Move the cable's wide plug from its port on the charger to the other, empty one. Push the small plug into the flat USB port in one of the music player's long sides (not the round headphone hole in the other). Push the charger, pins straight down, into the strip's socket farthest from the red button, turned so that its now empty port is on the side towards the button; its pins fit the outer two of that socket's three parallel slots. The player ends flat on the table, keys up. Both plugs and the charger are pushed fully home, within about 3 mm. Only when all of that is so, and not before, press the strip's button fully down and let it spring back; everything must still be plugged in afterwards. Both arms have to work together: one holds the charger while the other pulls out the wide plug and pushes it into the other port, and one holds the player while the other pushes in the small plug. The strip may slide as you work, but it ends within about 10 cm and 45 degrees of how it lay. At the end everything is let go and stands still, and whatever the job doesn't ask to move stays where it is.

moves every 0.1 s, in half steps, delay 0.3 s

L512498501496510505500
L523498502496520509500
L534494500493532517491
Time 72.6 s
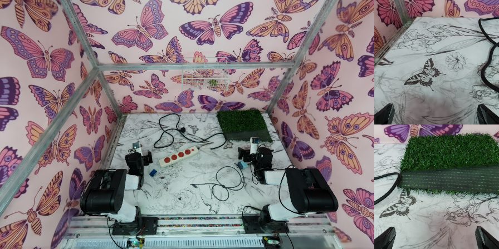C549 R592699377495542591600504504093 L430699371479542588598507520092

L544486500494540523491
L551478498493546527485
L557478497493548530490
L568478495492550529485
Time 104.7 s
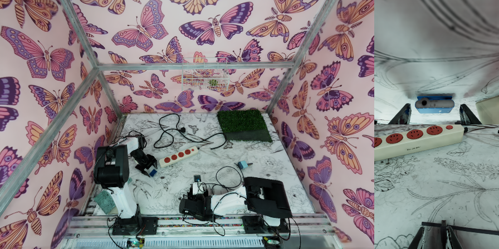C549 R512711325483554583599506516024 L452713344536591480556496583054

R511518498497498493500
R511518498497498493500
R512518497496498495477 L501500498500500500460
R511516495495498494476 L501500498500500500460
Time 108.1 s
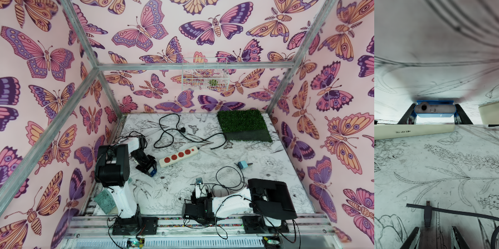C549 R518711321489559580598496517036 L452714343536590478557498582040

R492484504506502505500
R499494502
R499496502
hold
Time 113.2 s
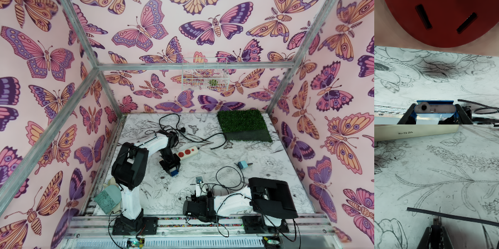C549 R518712322486559579598498520010 L485706339524591466586497552040

R494468491509504511491 L577496482500522500490
R493470493509504511491 L573504481498520499490
R492472494509502511491 L563508484497518500490
R492474494510502510491 L554508487497514500490
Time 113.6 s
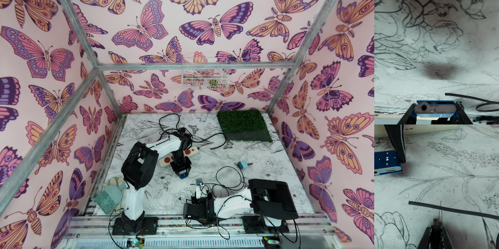C549 R518713320485560579598498520010 L499706336518591464592497539040

R494474495510502510491 L546506491498512499490
R494476495510504510491 L533500492500510500490
R493480503510504510491 L525504496500506500490
R493482510511504508491 L518508498500506500490
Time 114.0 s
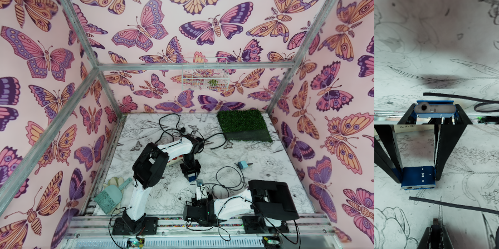C549 R518713318485560578598499520010 L509709332514591462596497528040

R492486511511502508491 L513510502
R491488516511502508491 L514510505501504498490
R489490515510502507491 L515508506502504497490
R488492516511502505491 L520508507502506497490
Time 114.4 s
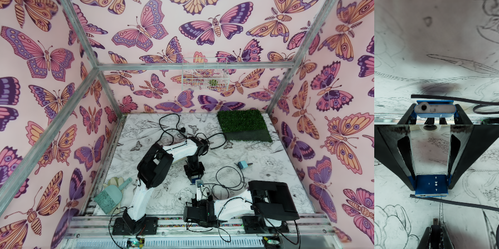C549 R518713318484560578598500520010 L513711331512591460597498524040

R489494515511502505491 L520508507504506495490
R491492513509502504491 L517504510504506495490
R493492510508502503491 L513500509504504495490
R495492506508502503491 L510498510504504495490
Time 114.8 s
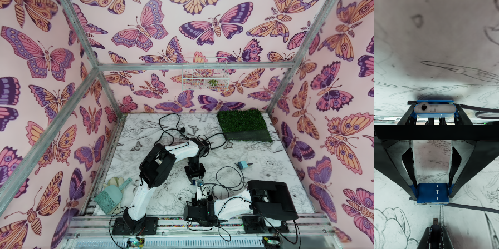C549 R518714319484559579598501519010 L514713330510591459597499523040

R494492505508502503491 L510498510
R495492504508500503491 L510498510
R495492504508500503491 L510498510
R495492504506500502491 L507498507
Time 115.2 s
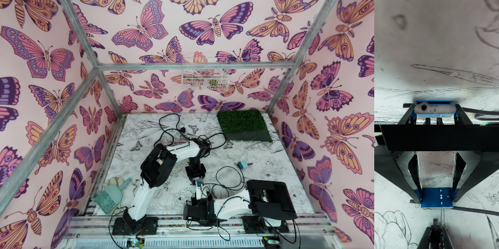C549 R517714320484559579598502519010 L514713330510591459598499522040

R496492505506502502491 L504498505
R498492503
R498492503
R496494502
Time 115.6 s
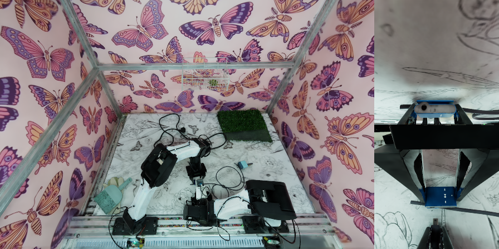C549 R517714320483557580598502519010 L515713331511591460598497521040

R496496502
R496496499
R496498499
R496498499
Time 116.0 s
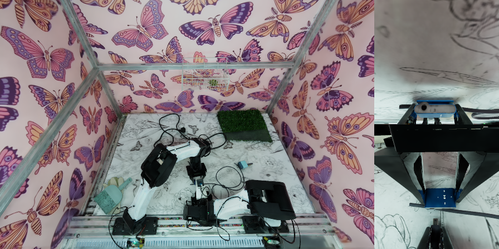C549 R517713321484556581598501518010 L516713331511591460598496520040

R496498499
hold
hold
hold
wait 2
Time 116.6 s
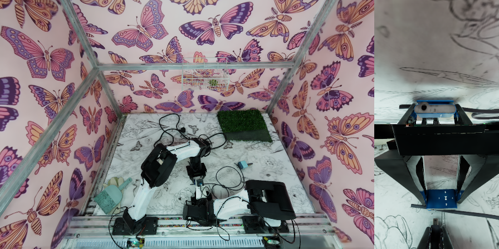C549 R517713321484555582598502518010 L516713331511591460598496520040

R499502502500500497491
R496502502498498496491
R498502503
hold
R502504501
R500504503
R502504504
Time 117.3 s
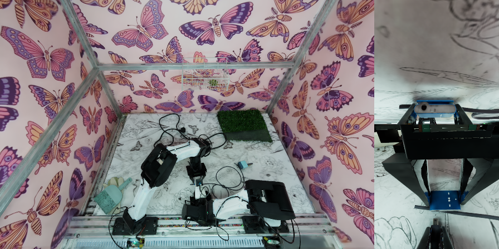C549 R516713321483555582598503518010 L516713331511591460598496520040

R501504506
R499504504
R498504506
R495504506
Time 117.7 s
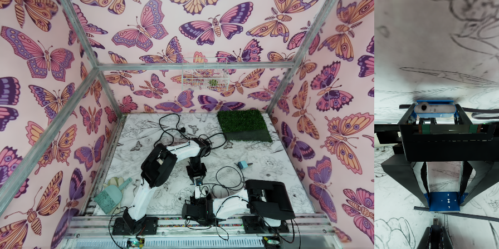C549 R516713321484555582598501518010 L516713331511591460598496520040

R494504508
R494504505
R493504503
R493502503
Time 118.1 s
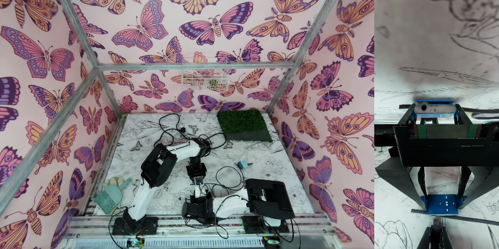C549 R516713322485556582598500518010 L516713331511591460598496520040

R494502501
R494502501
hold
hold
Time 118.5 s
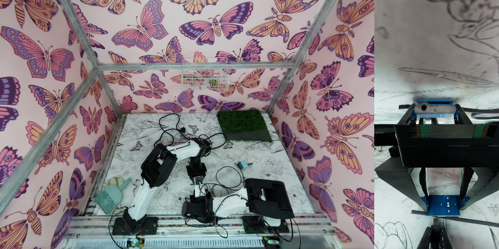C549 R516713323484556581598500519010 L516713331512591460598496520040

hold
hold
hold
R498500499
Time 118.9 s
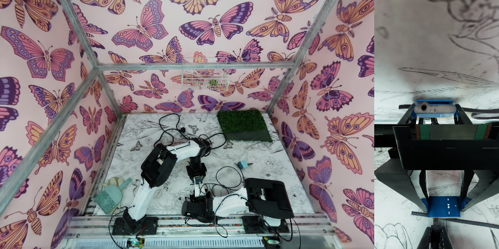C549 R516713323484556581598500519010 L515713331511591460598497520040

hold
R499498504500502500491 L501498496497498500490
R500496510503502500491 L500496490494498501490
R503492517506504502491 L501492481490498500490
R504488522509506501491 L502490474486498499490
R504484528510508503491 L502486467483498500490
R505482534514510505491 L503484458478498499490
R505480534514510505491 L504484454478498499490
R505480534514512505491 L503484448476498500490
